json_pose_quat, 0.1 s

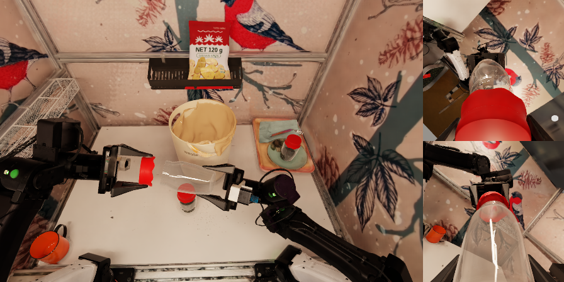R 152 -37 376, 8 96 28, 75 -24 61, 66. L 156 106 423, 7 -96 -28, 73 -14 67, 65. Camera -127 -40 841, 67 -3 -74, -3 -100 1
{"right": {"position": [0.152, -0.037, 0.376], "rotation": [0.310, -0.277, -0.530, -0.739], "gripper": 0.066}, "left": {"position": [0.156, 0.106, 0.423], "rotation": [0.562, 0.725, 0.338, -0.211], "gripper": 0.065}}

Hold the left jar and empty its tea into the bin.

{"right": {"position": [0.153, -0.037, 0.376], "gripper": 0.026}, "left": {"position": [0.157, 0.099, 0.422], "rotation": [0.552, 0.731, 0.331, -0.226], "gripper": 0.025}}
